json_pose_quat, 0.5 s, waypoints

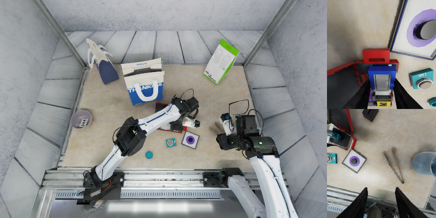R 177 -288 145, 33 8 -94, 25 -97 1, 56. L 279 -76 34, 0 -1 -100, -99 16 0, 44. Camera 0 0 850, 43 0 -90, 0 -100 0
{"right": {"position": [0.177, -0.288, 0.145], "rotation": [0.018, -0.977, -0.125, -0.170], "gripper": 0.056}, "left": {"position": [0.279, -0.076, 0.034], "rotation": [0.006, 0.648, -0.762, 0.004], "gripper": 0.044}}

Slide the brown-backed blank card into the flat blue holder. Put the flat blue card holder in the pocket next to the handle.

{"right": {"gripper": 0.057}, "left": {"position": [0.278, -0.073, 0.019], "rotation": [0.003, 0.647, -0.762, -0.013], "gripper": 0.000}}
